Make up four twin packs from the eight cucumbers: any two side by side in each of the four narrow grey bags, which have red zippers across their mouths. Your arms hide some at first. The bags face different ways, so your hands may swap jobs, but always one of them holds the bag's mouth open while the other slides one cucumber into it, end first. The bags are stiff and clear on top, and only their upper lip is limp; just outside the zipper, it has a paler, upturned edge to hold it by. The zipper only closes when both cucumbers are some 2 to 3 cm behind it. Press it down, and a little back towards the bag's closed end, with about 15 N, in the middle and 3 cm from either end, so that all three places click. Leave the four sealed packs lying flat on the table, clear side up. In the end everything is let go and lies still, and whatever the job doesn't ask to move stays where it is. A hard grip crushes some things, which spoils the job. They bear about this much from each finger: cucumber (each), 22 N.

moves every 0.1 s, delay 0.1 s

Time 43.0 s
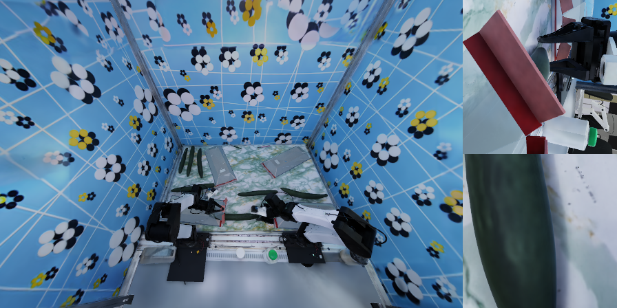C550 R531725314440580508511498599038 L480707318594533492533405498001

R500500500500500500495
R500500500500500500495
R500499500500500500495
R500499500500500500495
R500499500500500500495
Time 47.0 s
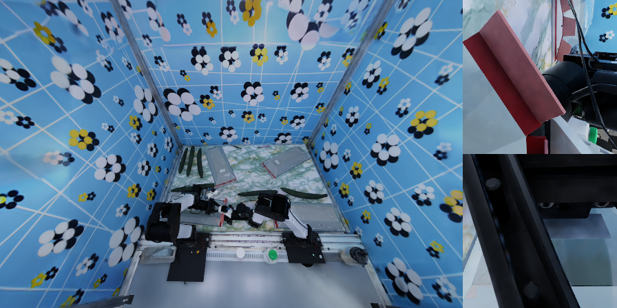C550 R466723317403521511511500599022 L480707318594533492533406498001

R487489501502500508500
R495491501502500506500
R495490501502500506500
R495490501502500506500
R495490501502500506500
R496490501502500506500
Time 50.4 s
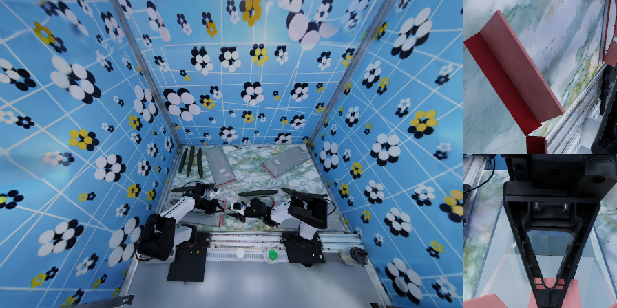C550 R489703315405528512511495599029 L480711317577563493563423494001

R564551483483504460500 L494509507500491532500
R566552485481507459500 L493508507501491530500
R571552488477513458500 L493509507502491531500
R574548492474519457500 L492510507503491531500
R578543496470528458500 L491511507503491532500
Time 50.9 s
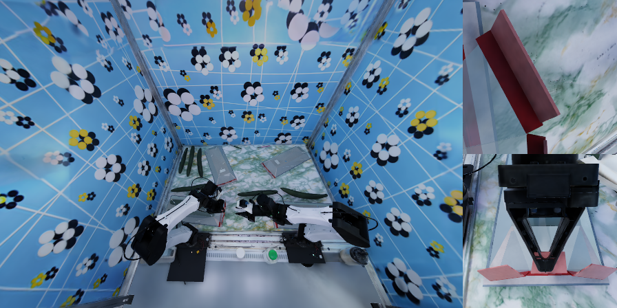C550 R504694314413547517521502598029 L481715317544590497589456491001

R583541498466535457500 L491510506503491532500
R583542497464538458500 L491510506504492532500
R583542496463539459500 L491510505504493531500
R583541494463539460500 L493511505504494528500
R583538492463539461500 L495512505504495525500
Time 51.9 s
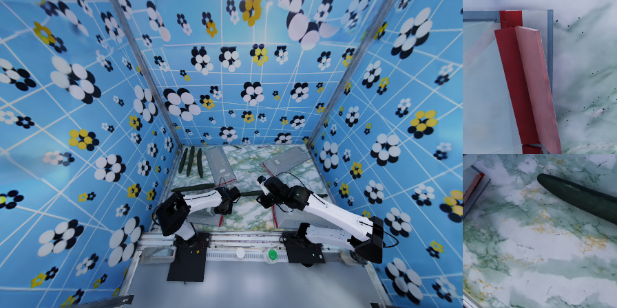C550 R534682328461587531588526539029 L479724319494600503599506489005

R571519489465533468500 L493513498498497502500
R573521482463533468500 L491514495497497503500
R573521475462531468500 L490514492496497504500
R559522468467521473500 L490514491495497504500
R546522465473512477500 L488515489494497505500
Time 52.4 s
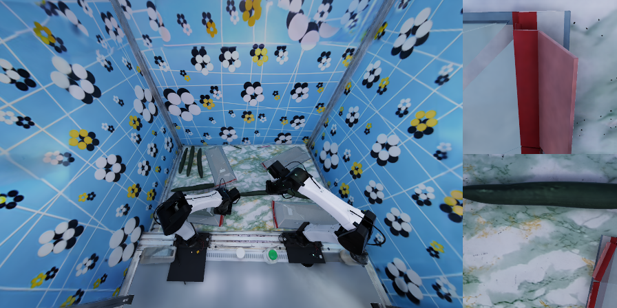C550 R548680334483597520598517500029 L477726319491600505599509489005

R536523463477506481500 L486516488494497505500
R531521466480503482500 L485516486493497506500
R528520468481502483500 L481519483492497508500
R528520469482502484500 L476521480490497509500
R526518471483502485500 L477521480491497509500
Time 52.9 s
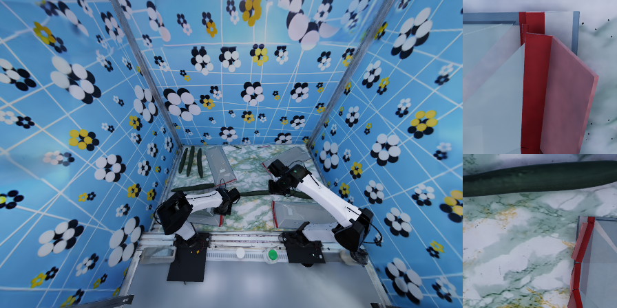C550 R551683332489598514599512496029 L477726319491599505599510489005

R523514473485501487500 L478521481491497509500
R520510475487500489500 L479521481491497508500
R517506479490500492500 L479521482491497508500
R513503483492500494500 L478521481491497509500
R509501487494500496500 L479520482491497508500
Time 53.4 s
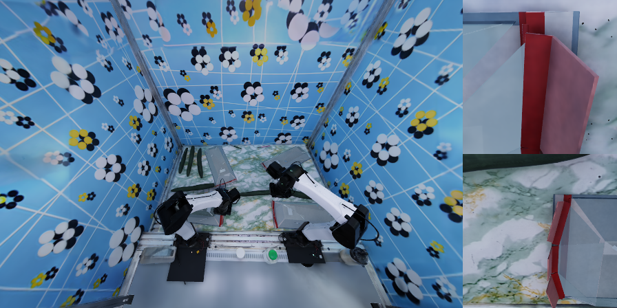C550 R555685328497600505600503495029 L477726319491599505599510489005

R505500492497500498500 L479521482491497508500
R503500496 L478521481491497509500
L479521481491497508500
L479521481491497508500
L479521481491497508500
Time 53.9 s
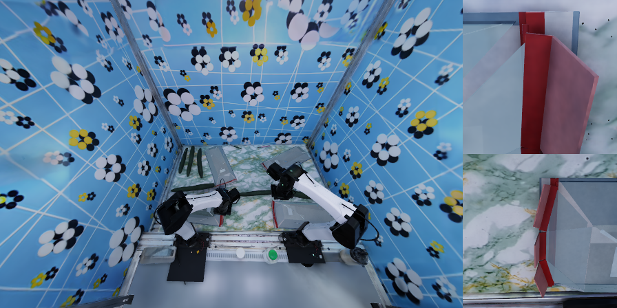C550 R556686326500600502600500494029 L477726319491599505599510489005

L479520482491497508500
L479520482491497508500
L479520482491497508500
L479521482491497508500
L479521481491497508500
L479521481491497508500
L479520482491497508500
L479520482491497508500
L488515486493497504508
L496510490495497501508
L496507491495497501500
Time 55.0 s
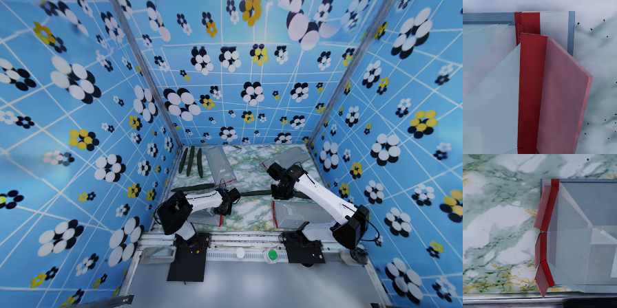C550 R556686326499600503600501494029 L478726319493600504599508489012

L495503493496498501500
L492489490495497502500
L490475488493498502500
L492462490494499500500
L497455496497500498500
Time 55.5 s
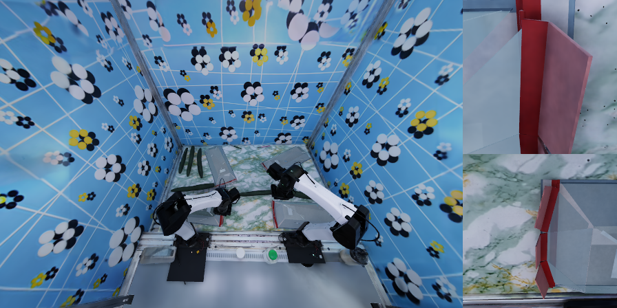C550 R556686326499600503600501494029 L478719318494600503599506488013

L495467511500500499495
L491482524500500502495
L492501534500498503495
L498512539500498502495
L502520529500498501500
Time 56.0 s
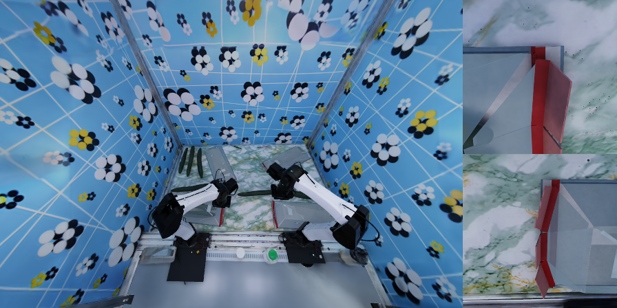C550 R556686326499600503600501494029 L477715328495600504599505489000

L505522519501498500500
L504522509
L501525503500497501500
L495523496497497503500
L492519493496497504500
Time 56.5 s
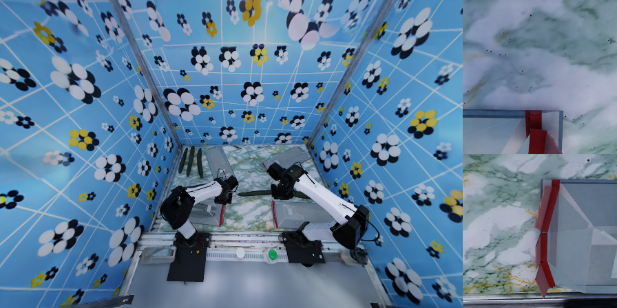C550 R556686326499600503600501494029 L479723333496600505599505490000

L492514494497497503500
L493512495498497503500
L491513493496497504500
L488515491495497505500
L486515489495497506500
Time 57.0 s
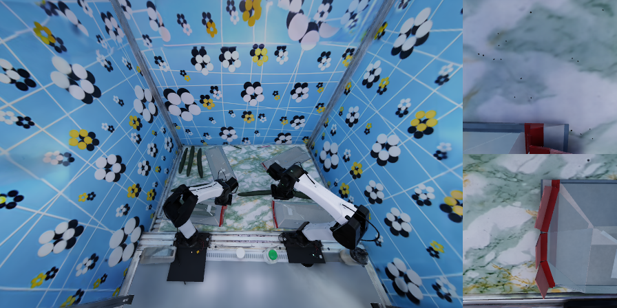C550 R556686326499600503600501494029 L478725333495600505599506490000

L486515488494497506500
L484515486493497507500
L481517484492497508500
L477521481491497510500
L474524477490497511500
L474523477490497511500
L474523477490497511500
L475523478490497511500
L475523478490497511500
L475523477490497511500
L475523477490497511500
L474523477490497511500
L474523478490497511500
L481517482492497508500
L488512487494497505500
L490508489495497504500
L492504491495498503500
L491492490495496504500
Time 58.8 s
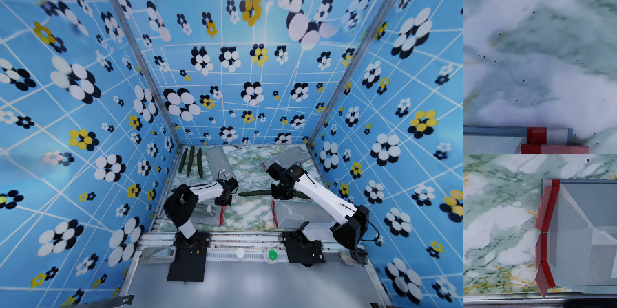C550 R556686326499600503600501494029 L478726333495600505599506490000

L490481489495495504500
L490481475496493503500
L492484462498492501500
L491490447499492500500
L486497438497492502500
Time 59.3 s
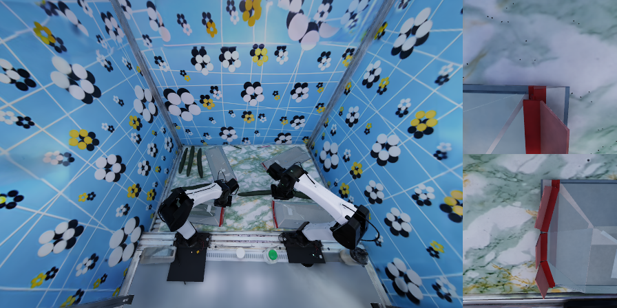C550 R556686326499600503600501494029 L479720325495600505599505490000

L487500440496493502500
L490501445497494501500
L493509463498495500500
L494518478498496500500
L491519490497495502500
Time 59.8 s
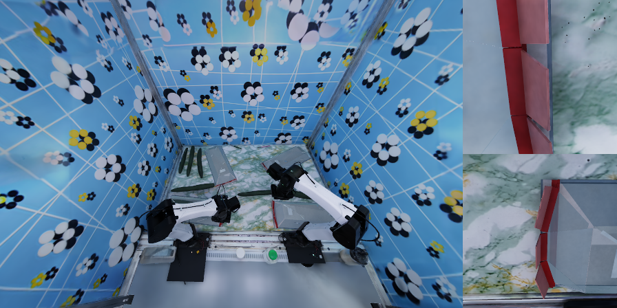C550 R556686326499600503600501494029 L477722307496600505599505487000

L491515493497495503500
L493512495497495503500
L493511495497495503500
L488512494496495505500
L483513491496496507500
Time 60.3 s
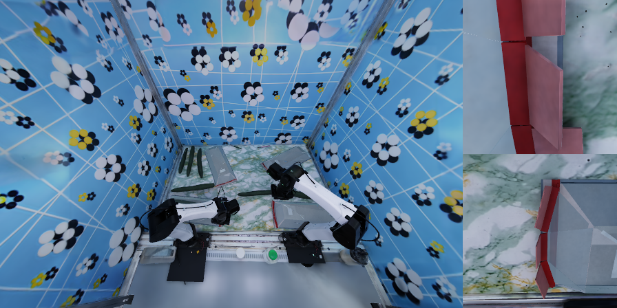C550 R556686326499600503600501494029 L476725306495600505599505488000

L482513490495496507500
L480512490495496508500
L476514489495496510500
L472516486494496511500
L472516486494496511500
L472516486494496511500
L472516486494496511500
L472516486494496511500
L472516486494496511500
L472516486494496511500
L472516486494496511500
L472516486494496512500
L479512489495496509500
L486508491496495506500
L486505491496496506500
L486502492496496506500
L481484490494497508512
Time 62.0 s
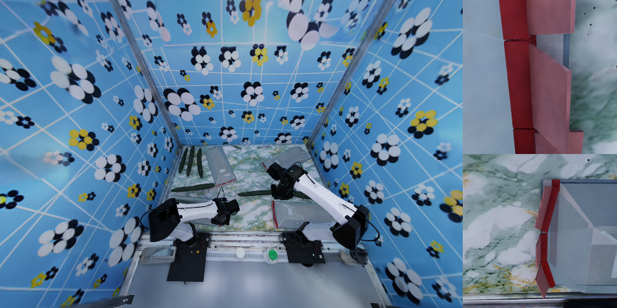C550 R556686326499600503600501494029 L476726306495600504599506488000

L476467487493498510512
L482447495493500508527
L493435506494501503519
L503431523494500499510
L506433533494500497500
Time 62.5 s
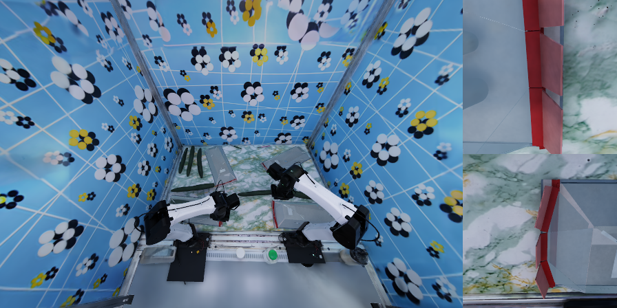C550 R556686326499600503600501494029 L478707311496600503599504488029

L508444535496498497500
L511456533497497497500
L504477515496498500500
L498491502495499501500
L493500493494499503500
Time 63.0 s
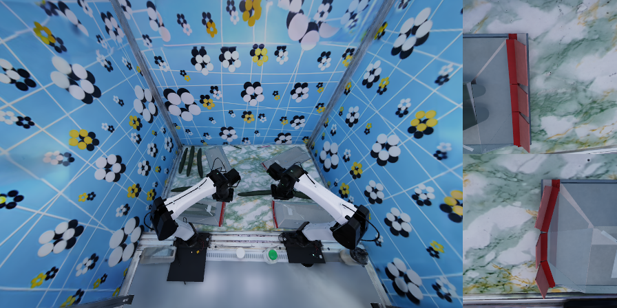C550 R556686326499600503600501494029 L484690325504600506599497490029

L493501493495498503500
L495501494496498502500
L496501495496498502500
L497501496497498501500
L498500498498498501500
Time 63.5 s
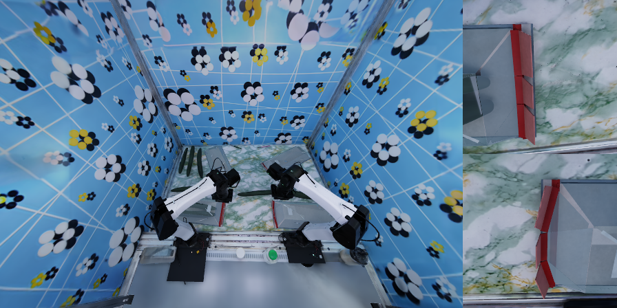C550 R556686326499600503600501494029 L482690324502600502599499489029

hold
hold
hold
hold
hold
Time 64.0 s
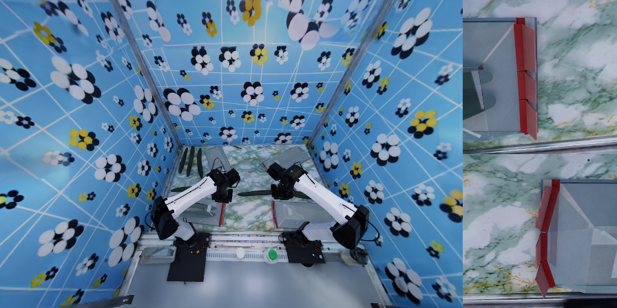C550 R556686326499600503600501494029 L482690323501600501600499491029

hold
hold
L490498511504517495527
L480495520508535491527
L466493528512544487514
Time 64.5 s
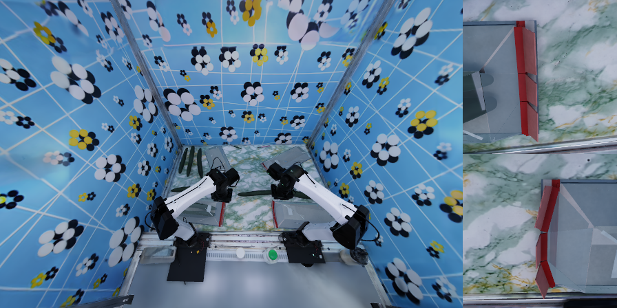C550 R556686326499600503600501494029 L479690327504600503599496483055

L460492528515549486500
L458493528517551486500
L459496528518553486500
L460498529519554486500
L461499528520555486500
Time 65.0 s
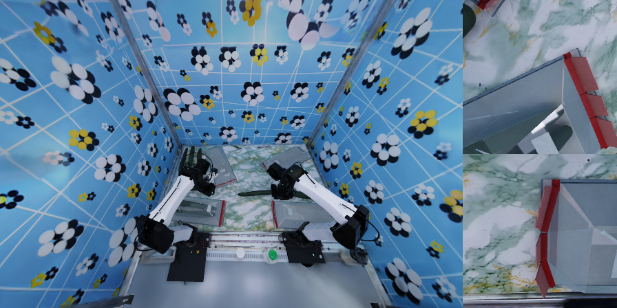C550 R556686326499600503600501494029 L456686339524596512581488443055

L462501528520555486500
L461502528519555486500
L460500531520555486500
L460498530522554485500
L463500529518543487500
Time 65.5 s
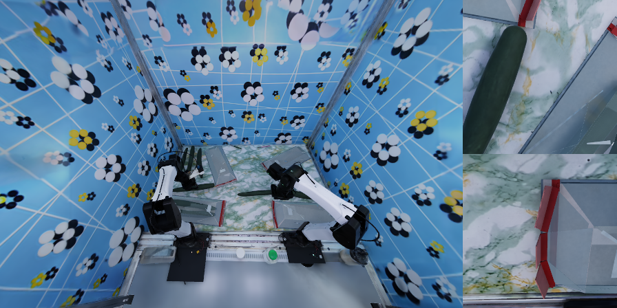C550 R556686326499600503600501494029 L430690354545589510536492407055

L466502527514531490500
L485500516509520492500
L500497505506513494500
L510495496503509494500
L510494495502506495500
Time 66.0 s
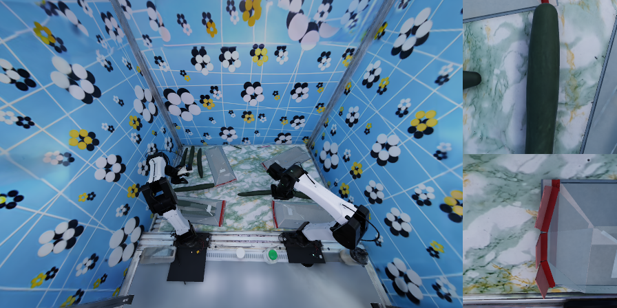C550 R556686326499600503600501494029 L421691360550586508517499402055

L509495497502504495500
L509496498501503495500
L508496498501502496500
L505498499
L503499499
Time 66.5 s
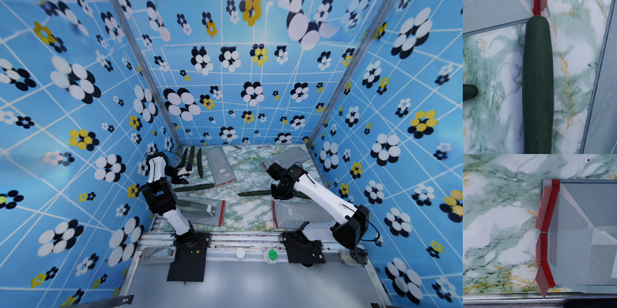C550 R556686326499600503600501494029 L423690360554584508514500401055

L502500499
hold
hold
hold
R493518502503501503500 L499518508504500499500
R486535504507502506500 L498535516508501498500
